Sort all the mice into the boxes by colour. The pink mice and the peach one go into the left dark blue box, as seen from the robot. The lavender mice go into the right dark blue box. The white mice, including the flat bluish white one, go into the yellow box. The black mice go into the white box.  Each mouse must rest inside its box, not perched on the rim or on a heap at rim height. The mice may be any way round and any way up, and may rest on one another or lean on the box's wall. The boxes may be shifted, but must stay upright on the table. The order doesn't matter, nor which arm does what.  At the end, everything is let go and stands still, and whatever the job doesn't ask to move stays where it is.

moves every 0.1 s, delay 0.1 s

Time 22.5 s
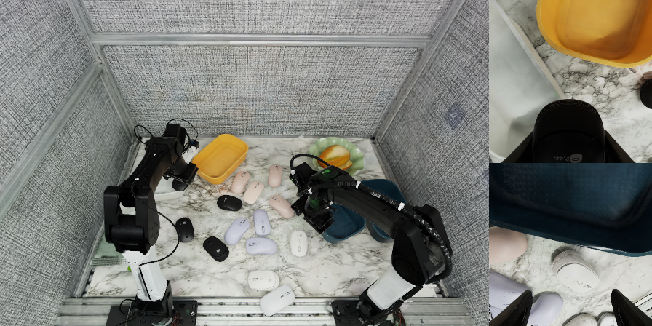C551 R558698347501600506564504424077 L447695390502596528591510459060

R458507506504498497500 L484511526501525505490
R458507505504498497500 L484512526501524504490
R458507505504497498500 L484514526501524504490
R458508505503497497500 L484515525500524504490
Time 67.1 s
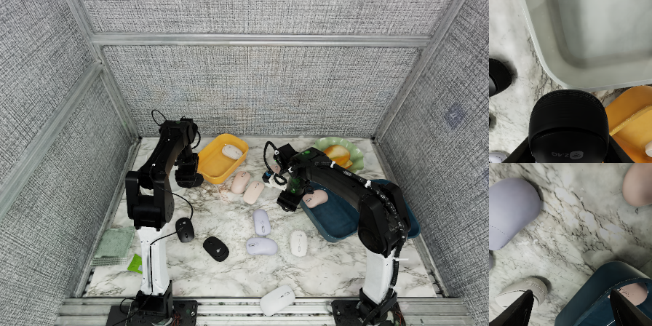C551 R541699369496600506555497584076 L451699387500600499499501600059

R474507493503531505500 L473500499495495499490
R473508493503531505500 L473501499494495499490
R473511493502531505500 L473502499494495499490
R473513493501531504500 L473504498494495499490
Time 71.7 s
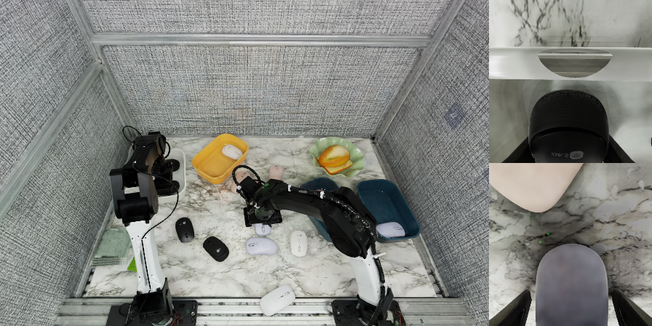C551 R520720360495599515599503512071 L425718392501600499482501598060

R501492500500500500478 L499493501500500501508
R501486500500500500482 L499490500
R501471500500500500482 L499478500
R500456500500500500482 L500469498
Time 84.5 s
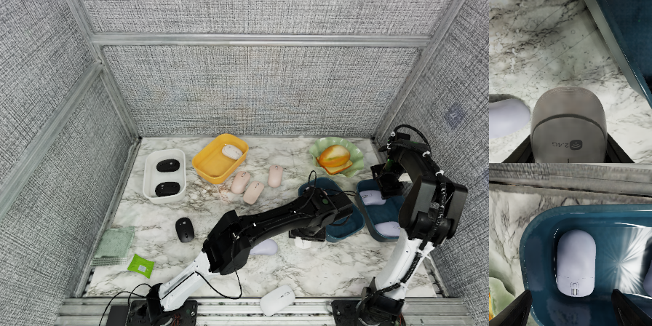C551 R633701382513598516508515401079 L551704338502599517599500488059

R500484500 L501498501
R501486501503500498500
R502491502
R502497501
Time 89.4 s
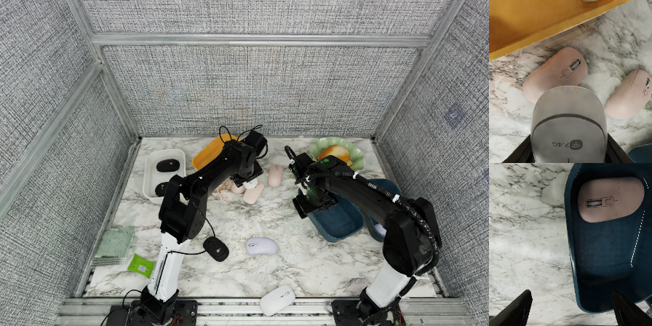C551 R561694357512599508592486536079 L505701395508594534585475547059

R474514481490473496500 L488485533507491490490
R472511482490472497500 L487490533506491491490
R470509483491472498500 L487493532505491491490
R469508483491472499500 L488493532505491492490
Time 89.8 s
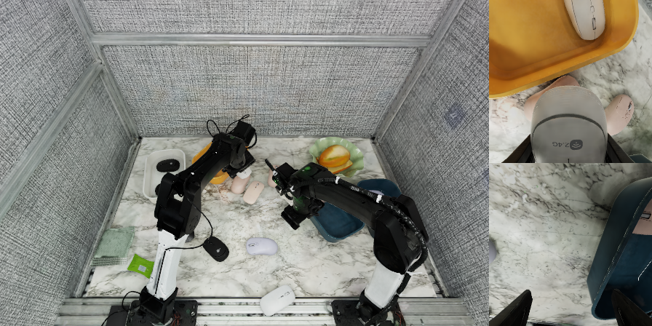C551 R551698352515599504578486561079 L499698404511591539578468553059

R470510482490473499500 L488492532506491491490
R470510482490473499500 L488491532506491491490
R470510481489472499500 L487492532506491491490
R470510480489472499500 L486492533506491491490
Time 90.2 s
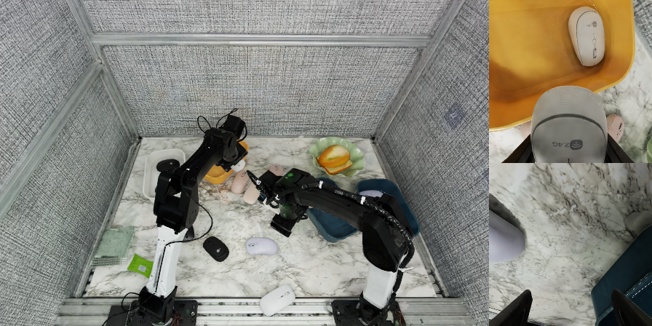C551 R540701348516599504558487580079 L492697413512590542571462559059

R470510480489472499500 L486495533506491491490
R470510480489472498500 L487496533505491491490
R472510480489474498500 L489498531505492491490
R476509481489477498500 L491499527505493492490
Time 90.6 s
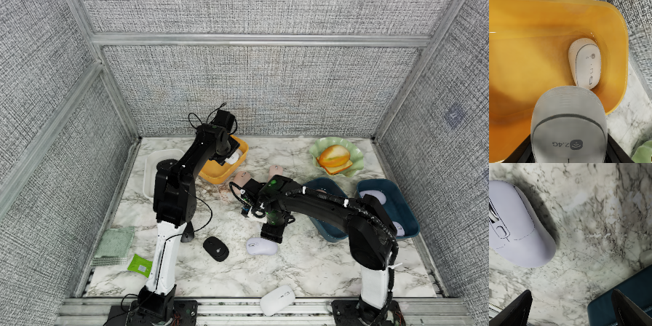C551 R528703344516599503534491594079 L486698422513588546563457564059

R482508483489480498500 L493500521504494493490
R491505486491486498500 L498497517505496494490
R494505487491488498500 L500495517505496495490
R494505487492490498500 L501494516505497495490
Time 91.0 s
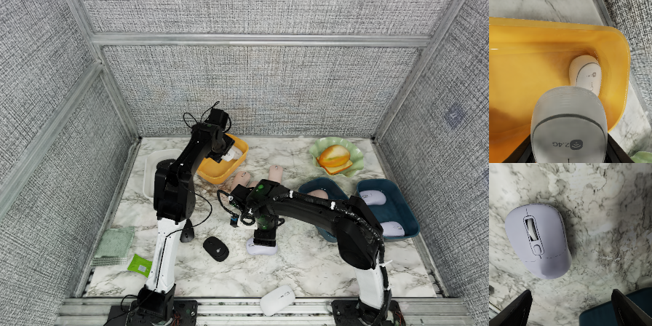C551 R522705341517599502517495598079 L482700427514587546558455568059

R493506487492490499500 L500495516505497495490
R493506487492490499500 L498497514504497495490
R493506487492491499500 L498497514505497496490
R492506488492491499500 L498496515505497496490
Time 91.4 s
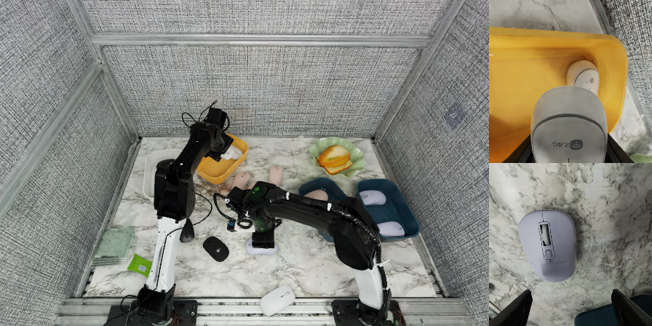C551 R519706339517598502508497600079 L481701429515587547555453569059

R493506488492491498500 L499495515505497496490
R497505489493493498500 L501494514505497496490
R500504490493496498500 L502493511505498496490
R502504491493497498500 L503493509504498497490
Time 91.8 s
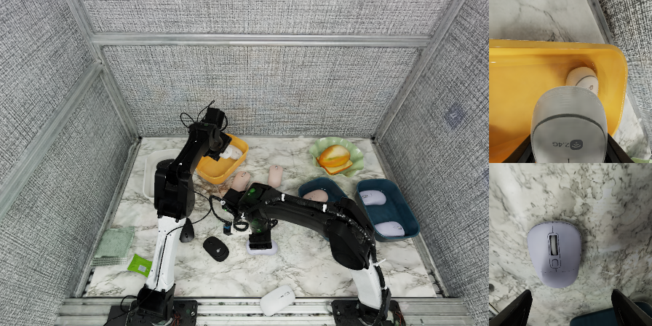C551 R516706338517598501502498600079 L479701431515586548554452569059

R502504491494498498500 L504493509505499497490
R502504491494498499500 L504493508505499497490
R502504491494499498500 L503494508504499497490
R502504492494499499500 L503495506503499498490
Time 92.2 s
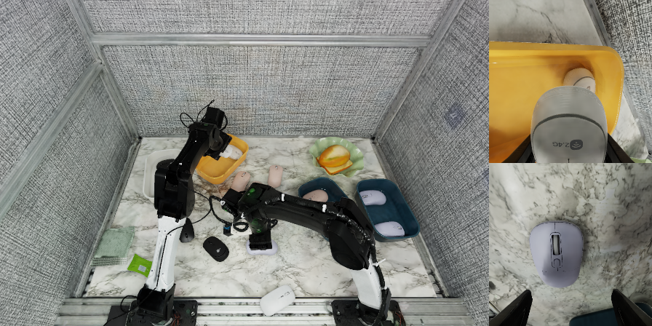C551 R516706338518598500501500600079 L480701432516585550553450569059

R502503494496499499500 L502496503
R501501497 L501497502
L501497502
hold
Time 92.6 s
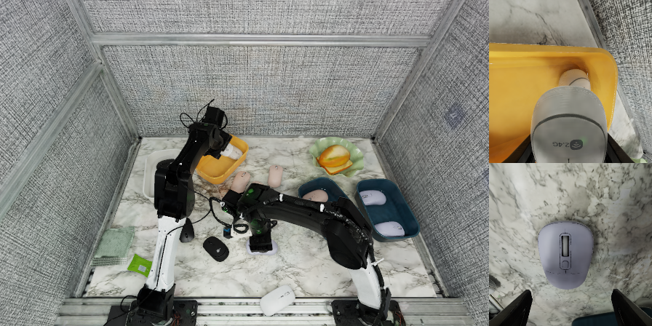C551 R516707336519598496500504600079 L480700433517584551551448568059

hold
hold
L501513500
L501528500
R500513498 L501537499
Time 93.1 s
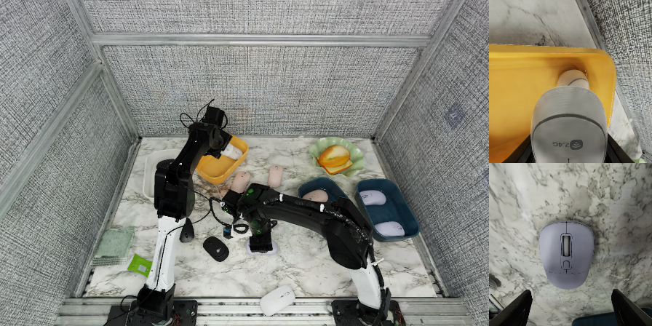C551 R516707336519598496500504600079 L480701434517584552551448568059

R499526496 L501533499
R499537496 L502522503503500499490
R496541499 L502520505504500499490
R494530502 L502516503
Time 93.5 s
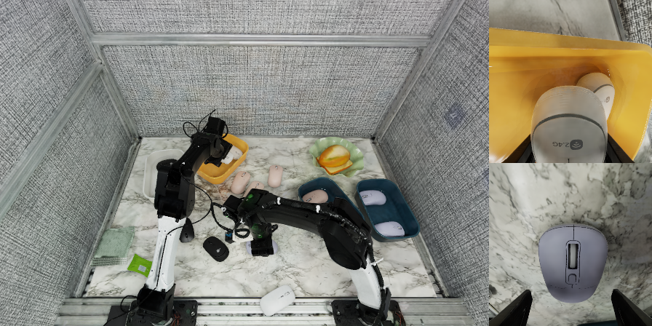C551 R518714334521598495499505600079 L480713432516585550551449569059

R493519503502501502500 L502509502
R493508503502502503500 L502503502
R495505501 L501505499
R497504500 L500506497
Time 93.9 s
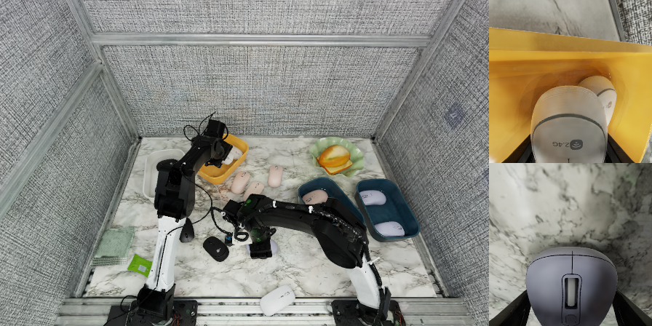C551 R517719335520598496499505600079 L480714434517583553551447568059

R498504499 L500507496
R499504499 L500505497
R499504499 L500502498
R499503499500501500461 L500500499500500500514
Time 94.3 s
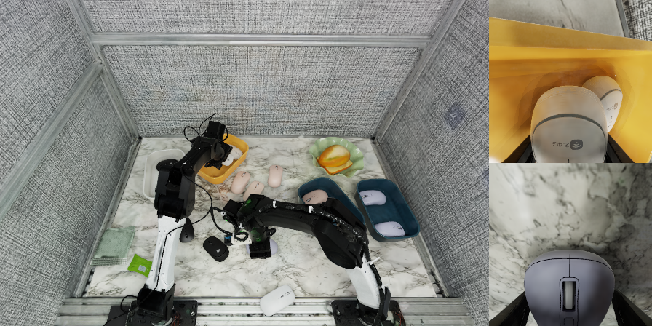C551 R517719335519598496499504600079 L480716433517584552551448568059

R499502499500501500461 L500499499500500500511
R499495499500500500480 L500491500500500500510
R500489500500500500483 L499483500
R500474500500500500483 L499466500
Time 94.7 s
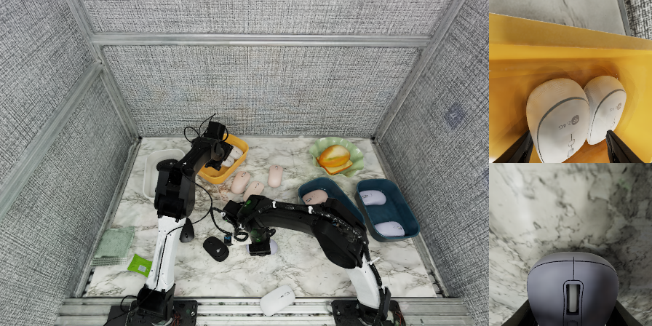C551 R517720335519598496500504600058 L480716433517584552551448568070

R500459500500500500483 L500450500
R499445501 L501437500501500500511
R500438500 L500434498500500500511
R503449499 L498459492497500501506
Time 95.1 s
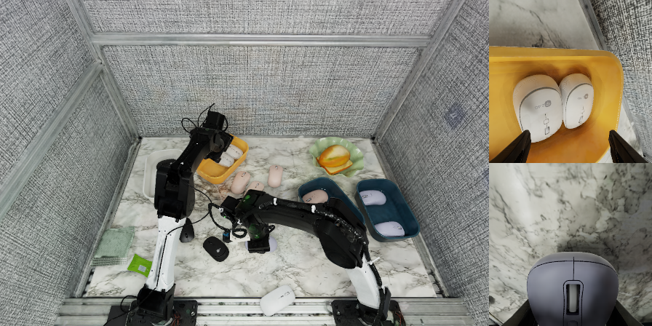C551 R515713335519598495500505600058 L481701436518581555550444566078

R506462497 L497489488493500502500
R508475497 L496520484489500503500
R506481498 L496525486489500503500
R503482500 L497517491493500502500
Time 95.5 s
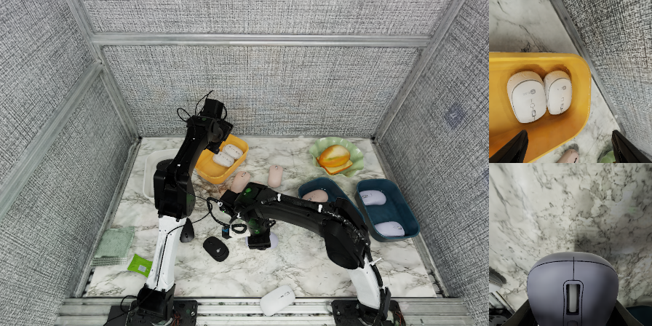C551 R516706335520598495501505600058 L481690436518581556550443565081

R502482500 L498513493495500502500
R500483501502499502490 L499510496496500501500
R499486502502499502490 L499507497
R499493502 L499504499
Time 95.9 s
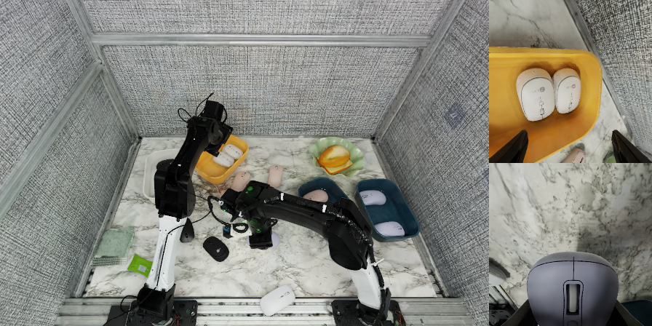C551 R516702335519598495501505600058 L480694434517584552551447568081

L500498501
R501503501 L500494502
R501503501 L501494502
R500503500 L501496502
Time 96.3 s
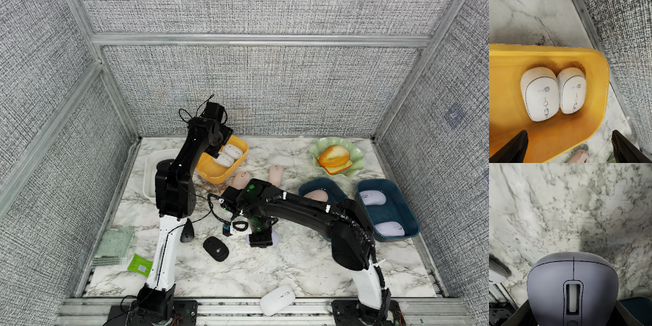C551 R516701335518598496501504600058 L480695433517585550551449569081

R500503500 L500496502
R500503500 L500496502
R500503500 L500497501
R500503500 L501497501
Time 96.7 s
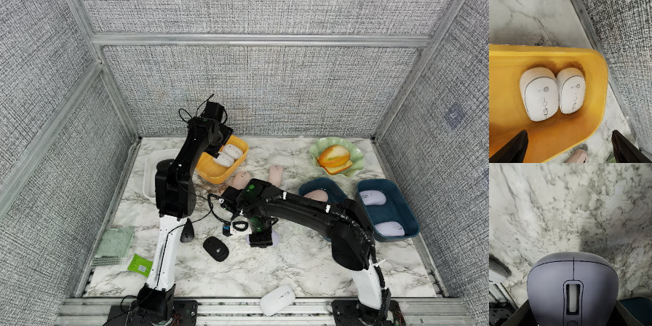C551 R516701335518598496500504600058 L480695433517584551551448569081

R500503500 L500498501
R500503500 L500498501
R500503500 L500498501
R500503500 L500498501
R500503500
R500503500
R500503500
R500502500
R508500502 L504496491500503502500
R516498504499500500490 L507494481500507504500
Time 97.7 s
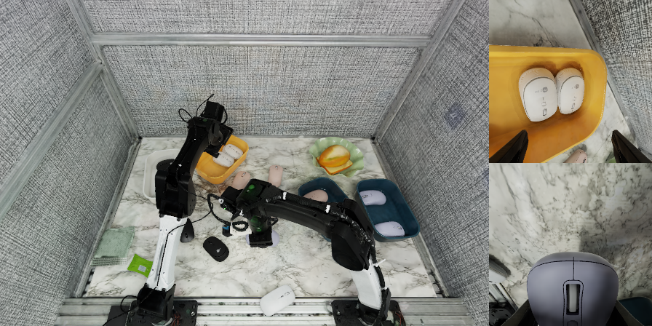C551 R516701335518598496500504600058 L480695433517584551551448569081

R526494508498500500490 L510491469500511507500
R531486512 L515479463502515509500
R533478515500501504490 L518470463505518509500
R533475514500500505490 L518472463506519509500
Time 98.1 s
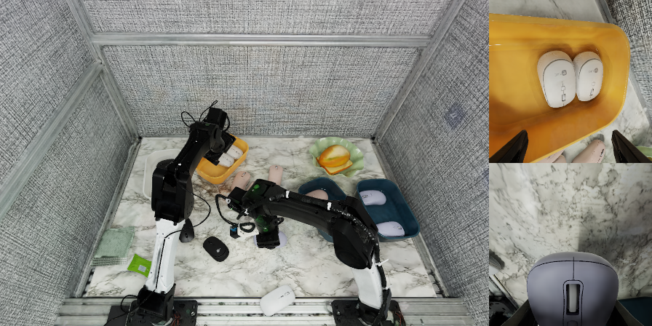C551 R524703336523597492500508600058 L483697423516588545560455566081

R533477512499499504490 L514482461504519510500
R534480510498498503490 L512490461502518511500
R535482509498498502490 L513496460502518511500
R537482508498498501490 L513498459502519511500
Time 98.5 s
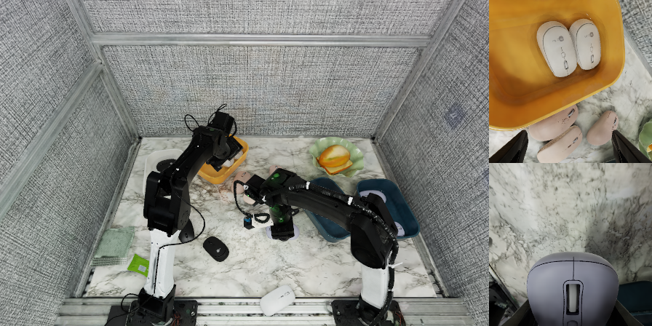C551 R534699340520598491500509600058 L489693410518588543574459553081

R538481507498498501490 L513498458502519510500
R538481506497498501490 L512497460503519510500
R539482506497498501490 L512497461503519509500
R539484506497498500490 L512499460502519509500
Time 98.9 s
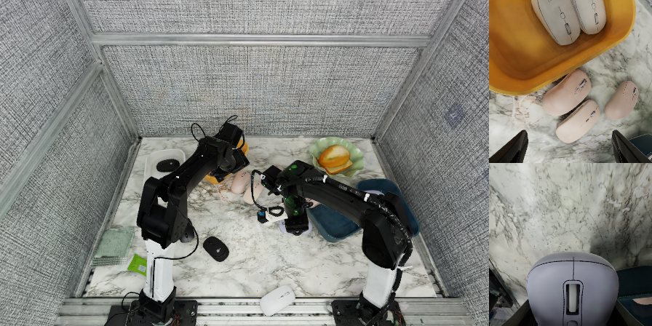C551 R544696344519597489499511599058 L494695396517590539586467539081

R540486505497497500490 L512500460502519509500
R540488505497497500490 L512501459502519509500
R540489504497497500490 L511502459501519509500
R539490504498497500490 L511502459501519509500
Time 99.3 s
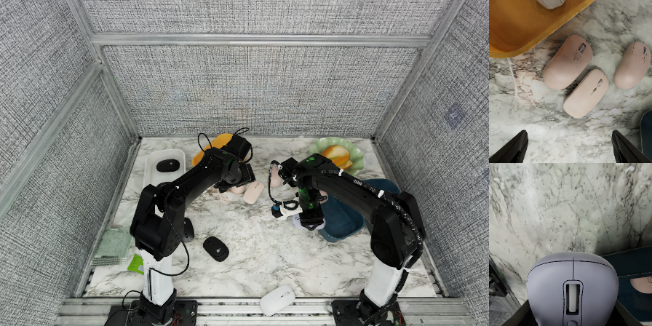C551 R556694347520597486499514599058 L499696383518592535594474522081

R539490504498497501490 L510502459501519508500
R539490504497497501490 L509503458501519508500
R539491506498498501490 L509503458501519508500
R538491505498497500490 L510503458501519508500
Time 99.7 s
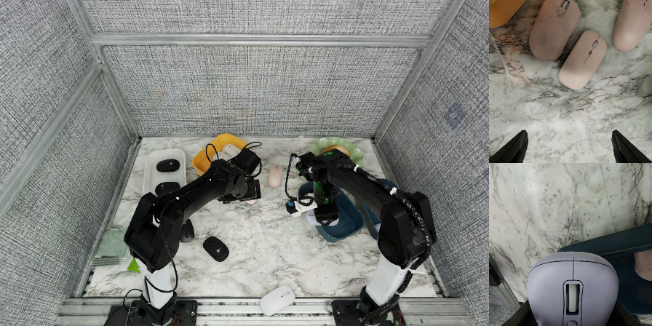C551 R567694351520597484498517598058 L504698369518593531598480503081

R538492504497497500490 L510504458501519508500
R537492504498497500490 L509505457500519508500
R538493504497497500490 L507505457500519508500
R538493504497497500490 L506506457500518508500
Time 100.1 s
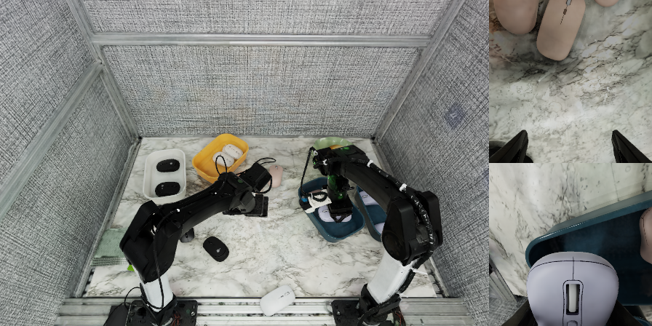C551 R579694354520596481497520598058 L510700356518594527598486484081

R538494505497497500490 L505506456500518508500
R537495506497497500490 L505507456499519508500
R536496508497497500490 L504507456499519508500
R536497509497497500490 L504507456499519508500
